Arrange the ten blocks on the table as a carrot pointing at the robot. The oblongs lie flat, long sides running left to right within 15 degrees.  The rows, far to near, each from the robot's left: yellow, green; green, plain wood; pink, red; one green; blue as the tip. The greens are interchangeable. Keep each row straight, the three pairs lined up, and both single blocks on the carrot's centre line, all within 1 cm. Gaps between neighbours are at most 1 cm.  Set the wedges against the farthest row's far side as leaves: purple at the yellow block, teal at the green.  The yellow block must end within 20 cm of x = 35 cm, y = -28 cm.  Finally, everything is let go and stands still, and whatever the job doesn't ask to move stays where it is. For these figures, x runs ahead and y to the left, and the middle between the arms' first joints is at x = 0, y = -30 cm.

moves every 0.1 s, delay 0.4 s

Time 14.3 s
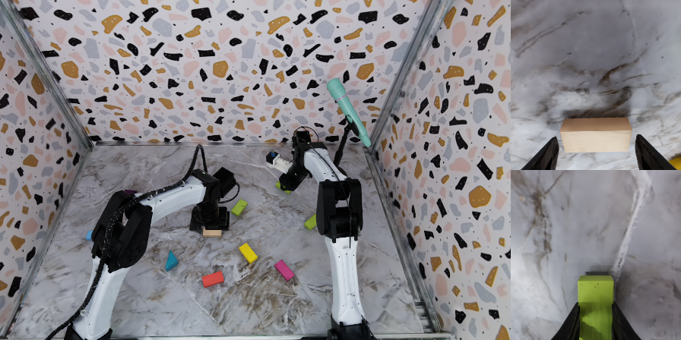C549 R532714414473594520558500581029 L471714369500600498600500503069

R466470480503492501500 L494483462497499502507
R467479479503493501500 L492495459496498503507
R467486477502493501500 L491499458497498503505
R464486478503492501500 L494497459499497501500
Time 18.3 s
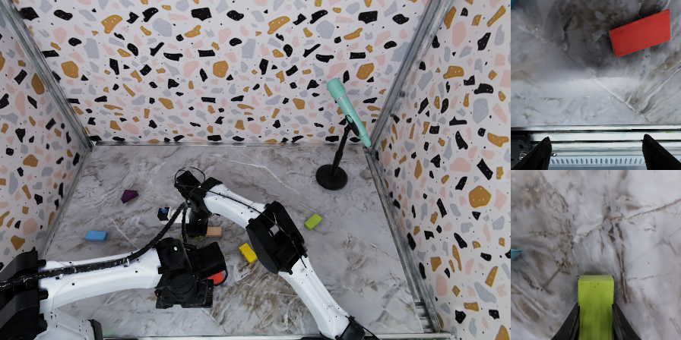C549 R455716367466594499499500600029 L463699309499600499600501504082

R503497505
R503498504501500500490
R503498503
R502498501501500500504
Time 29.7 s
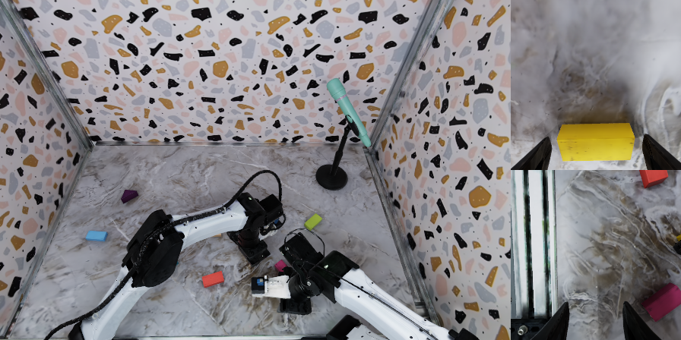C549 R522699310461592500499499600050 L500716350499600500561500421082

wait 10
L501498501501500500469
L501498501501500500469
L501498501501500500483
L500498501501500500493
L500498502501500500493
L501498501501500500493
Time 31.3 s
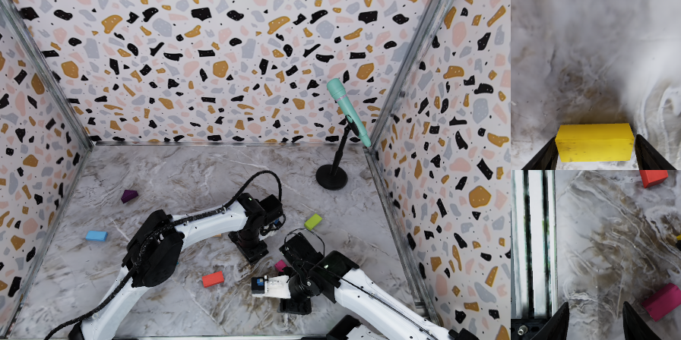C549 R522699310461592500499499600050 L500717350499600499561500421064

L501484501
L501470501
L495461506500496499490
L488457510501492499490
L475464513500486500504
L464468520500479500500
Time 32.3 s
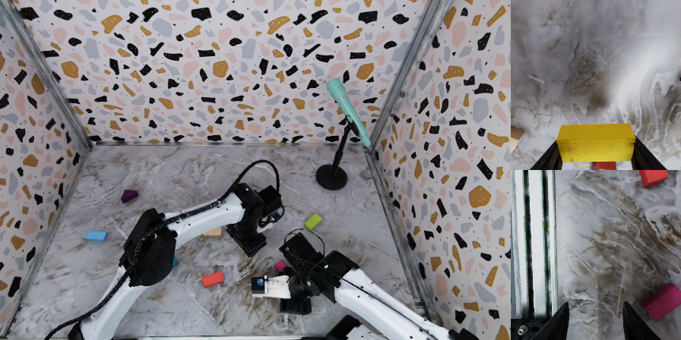C549 R522699310461592500499499600050 L497707353499600499566500425059

L471493516500481499490
L469491521502478498490
L475490517502482498504
L473490520502480498500
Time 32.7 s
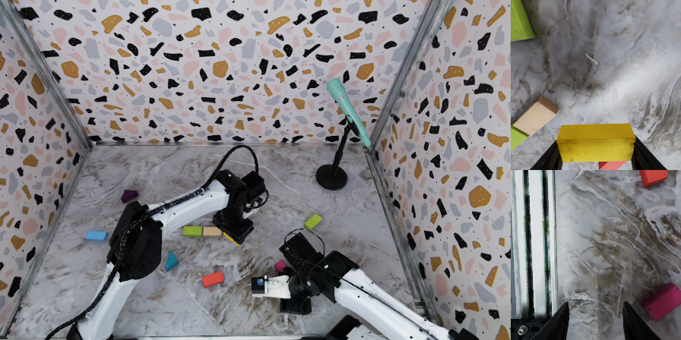C549 R522699310461592500499499600050 L486704359498600498580500440059

L472491522502479498490
L477492517502483498490
L472492519502481498504
L469491520502479498500
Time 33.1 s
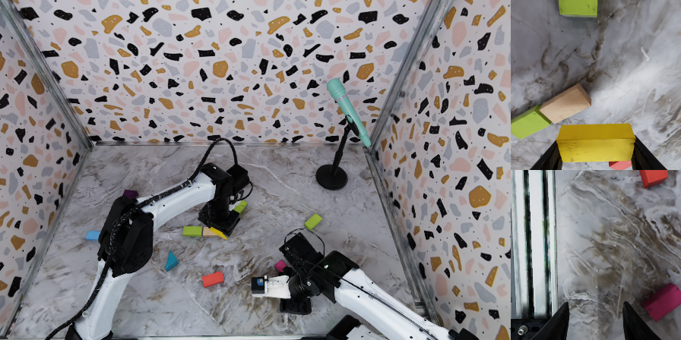C549 R522699310461592500499499600050 L477704365498600497590501456059

L476491516503482498490
L473494519503480498490
L471498520502479498504
L479497516502483498500
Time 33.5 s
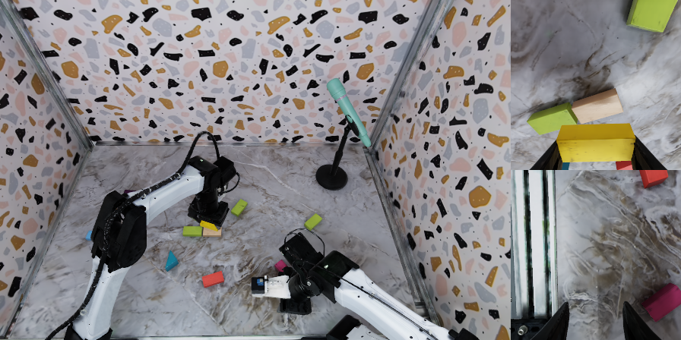C549 R522699310461592500499499600050 L469704370498600496596501471059

L480504515502485499490
L484512512502488499490
L490511508501491499504
L495515505501494499500
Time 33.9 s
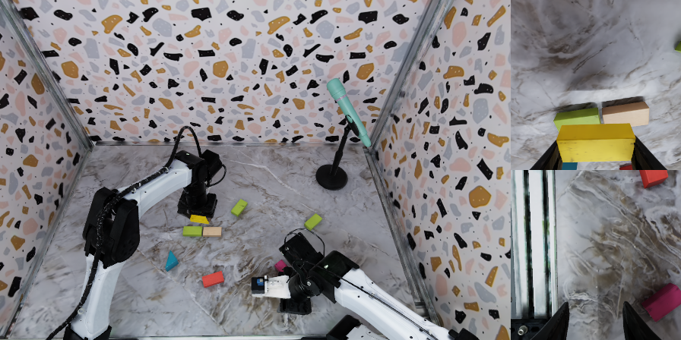C549 R522699310461592500499499600050 L459704376499600497600501492059

L498516506501496499490
L499518503
L499518503
L499518502500498500504
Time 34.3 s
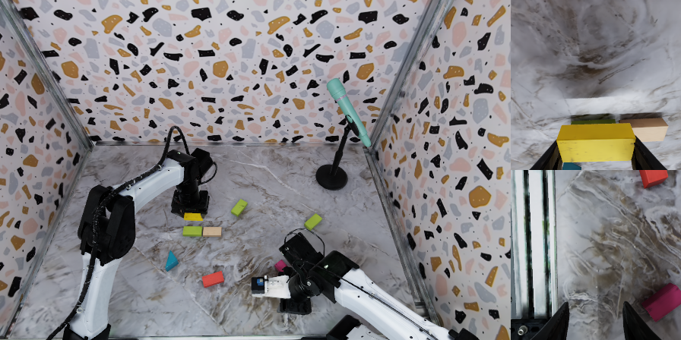C549 R522699310461592500499499600050 L455707378500600498600500500059

L499519501
L498518501499498500490
L499516498
L499515496
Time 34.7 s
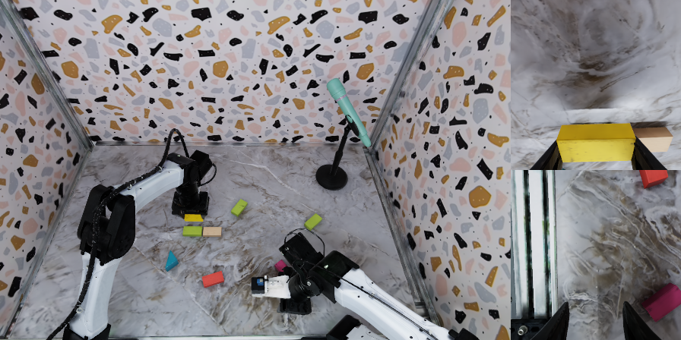C549 R522699310461592500499499600050 L455710378500600499600500500059

L498514493499498500504
L499509495
L501505498500498500490
L502499502
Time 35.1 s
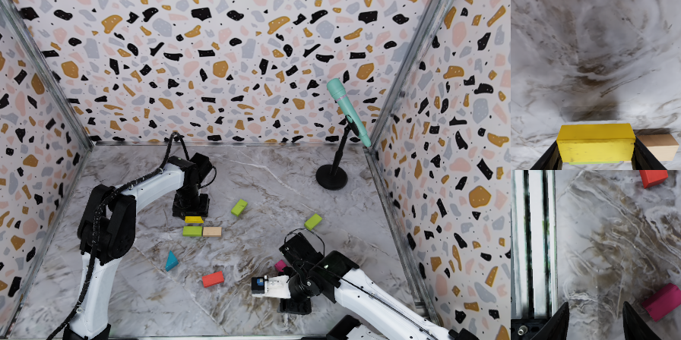C549 R522699310461592500499499600050 L455713378500600499600500501059

L502498503502498499504
L501498503
L501498502501498499490
hold
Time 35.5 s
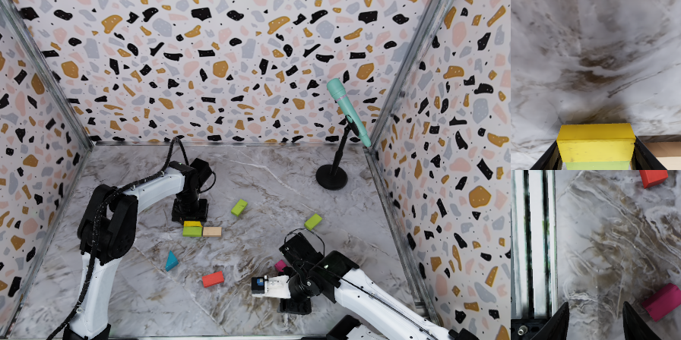C549 R522699310461592500499499600050 L454716376499600497600501501059

L500498500500499500504
hold
L500498500500500500490
hold
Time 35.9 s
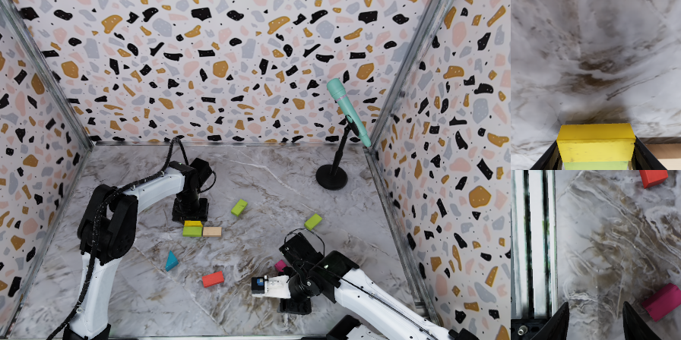C549 R522699310461592500499499600050 L455716377500600498600500502059

L501499501501500500504
L501499501
L500499501501500500490
hold
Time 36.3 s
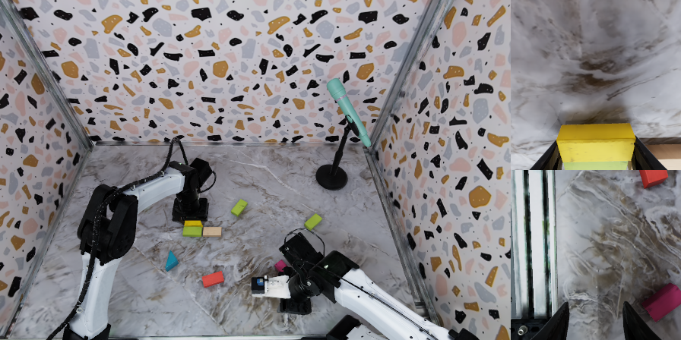C549 R522699310461592500499499600050 L455716377500600498600500503059

L500499500500500500514
L500499500500500500512
L500499500500500500509
hold
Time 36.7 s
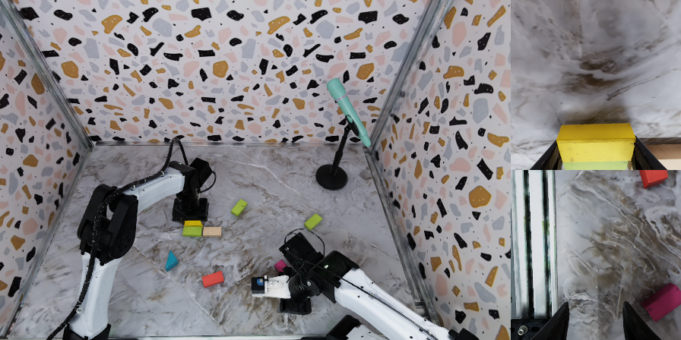C549 R522699310461592500499499600050 L455716377500600498600500503059

hold
hold
R486500505500497497500 L500487500
R473501511500495494500 L500475500
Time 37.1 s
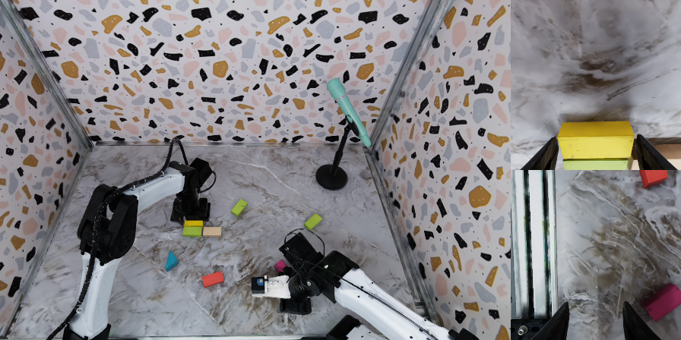C549 R522699310461592500499499600050 L455716377500600498600500503070

R471500514501495493500 L501472502
R469502519503497492500 L495463504501503500500
R470501521505497491500 L488461504501505500500
R472500519505497492500 L486466501499506501500
R471503521505497491500 L474473505500510501495
R472505520505496490500 L465479509500515502495
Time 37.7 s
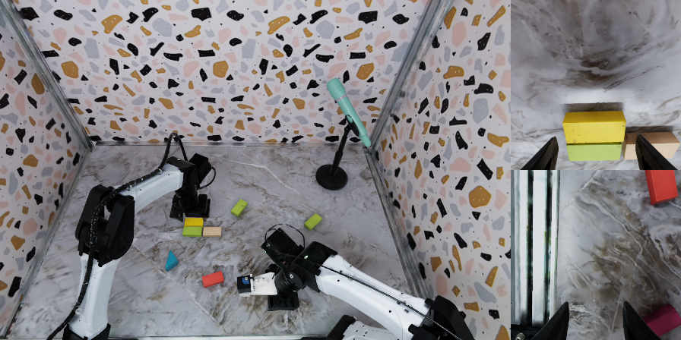C549 R514699311466594494491503600050 L455710378501600500600499503070

R475505517504497490500 L466486508500515502500
R476507516504496490500 L464491512501518502500
R478508515504496489500 L463494514502521501500
R478509514504496489500 L464495515503521501500
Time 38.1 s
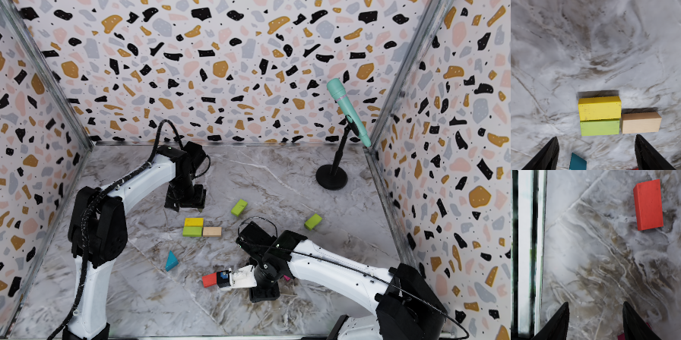C549 R503699316473596495485501599050 L451700380502600502600498498067

R478511514504495488500 L460496517504522500491
R479513514504495487500 L460497518504523500491
R481513514504495487500 L463499517504524500495
R481515513504494487500 L463500519504524499500
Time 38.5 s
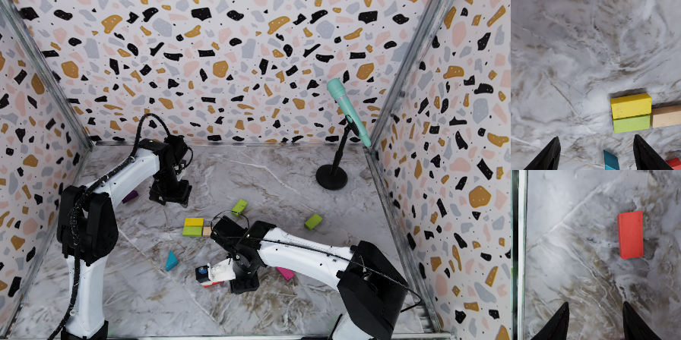C549 R492700322479598496480499598050 L440698383501600503599499485066

R482516512504493487500 L464500521505525499500
R484515512504493487500 L467500522505524498500
R494519507503495489500 L466503523504524498500
R505521503502497490500 L465507523503525497500
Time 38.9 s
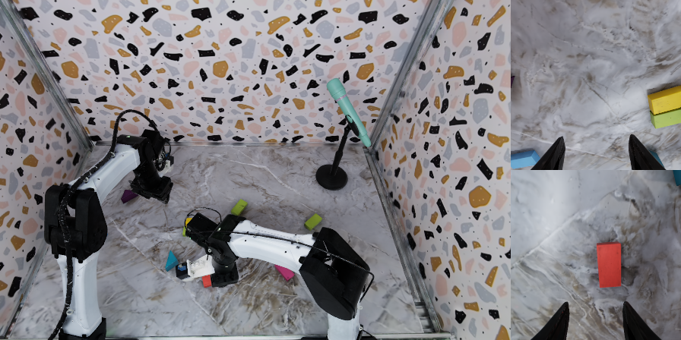C549 R481703327486599498475498597050 L426697387501600504595501469057

R512522500501498492500 L467512521501524497500
R511522499501498493500 L468519516499523497500
R511523499501498494500 L473522512498522497500
R511524499501498494500 L478522510497520497500
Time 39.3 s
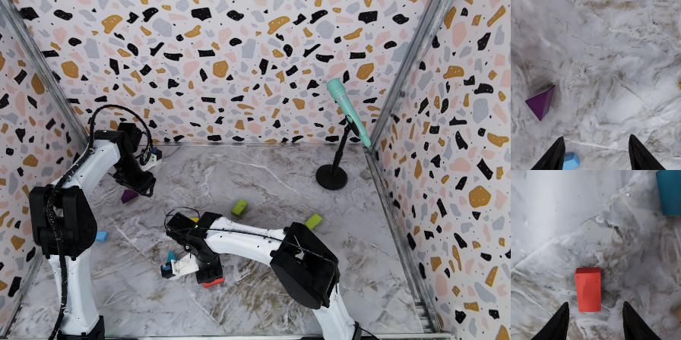C549 R473707331492600501470497595050 L413693393503599511588503452057

R510522499501498494500 L483521509497518497500
R510519499501499494500 L489519507497514496500
R510516499501499494500 L493521504497512496500
R511515498500499494500 L496523502497510496500
